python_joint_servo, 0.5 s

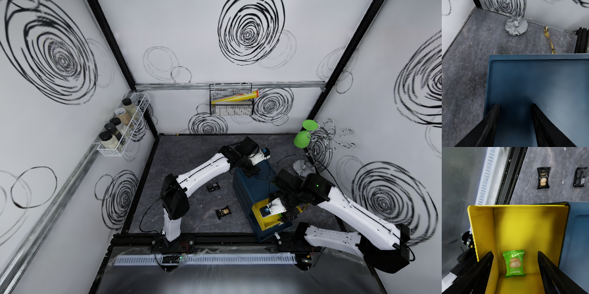R joints 49 60 67 -88 -8 -60, 88 -163 216, 0 22 -97, 94 34 7, 71. L joints -52 108 105 -50 11 15, 284 -99 235, 22 -57 -79, -94 -35 0, 52. Camera -129 73 893, 65 -1 -76, -1 -100 0
right.servo_j([0.863, 1.049, 1.178, -1.527, -0.146, -1.052])
right.gripper.move(0.071)
left.servo_j([-0.909, 1.892, 1.827, -0.881, 0.185, 0.255])
left.gripper.move(0.052)

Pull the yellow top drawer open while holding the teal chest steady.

right.servo_j([0.894, 1.025, 1.138, -1.536, -0.122, -1.009])
right.gripper.move(0.093)
left.servo_j([-0.910, 1.895, 1.819, -0.913, 0.164, 0.248])
left.gripper.move(0.053)
